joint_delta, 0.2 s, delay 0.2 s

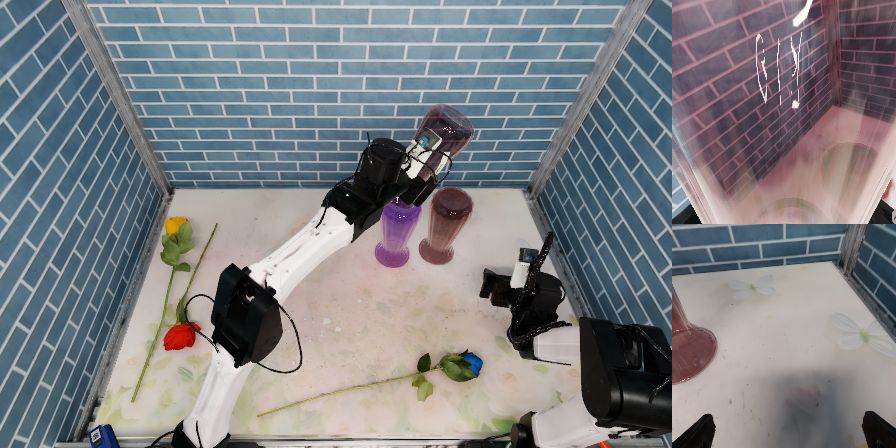R joints -10 89 22 41 -1 0, 380 -367 85, 89 -13 -44, -15 -99 -1, 93. L joints -41 127 125 -12 -1 16, 502 -127 338, 75 -62 -24, -67 -69 -27, 81. Camera -119 58 893, 64 -1 -77, -1 -100 0

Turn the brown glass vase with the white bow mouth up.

L499486496540501502479
